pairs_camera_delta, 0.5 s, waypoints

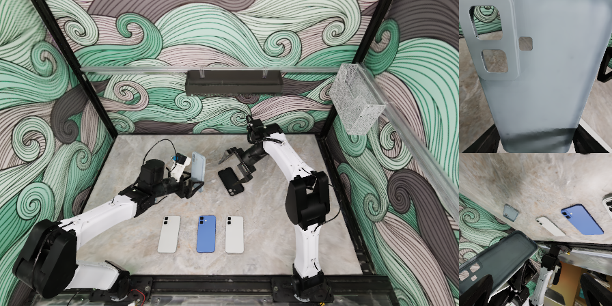R -4 74 833, -73 55 41, 55 82 -14, 92. L -130 100 845, 72 -12 69, 68 34 -65, 74. Camera 885, 0 -65 -76

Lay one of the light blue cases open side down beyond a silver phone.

R: position x=+24 y=+21 z=+103 rotation rx=+39.2 ry=-4.7 rz=-44.0 grip=+1 | L: position x=-78 y=+59 z=+63 rotation rx=-39.0 ry=-31.7 rz=-0.1 grip=-13
